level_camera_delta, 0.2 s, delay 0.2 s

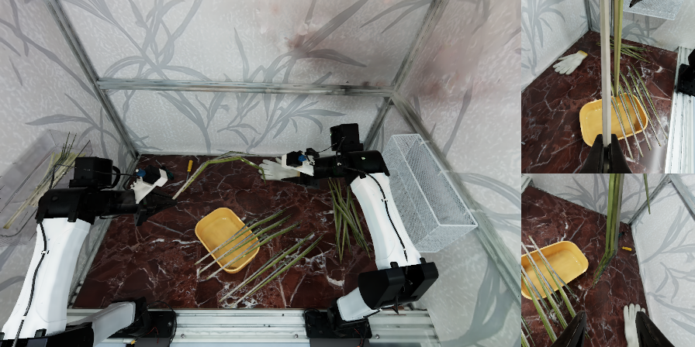R 90 524 446, -81 50 29, 5 -44 89, 44. L -224 545 350, 79 50 36, 42 0 -91, 6. Camera 895, 2 77 64, 100 -3 0

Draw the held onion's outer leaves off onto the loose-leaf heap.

R486517497480509521501 L500500500500500500497
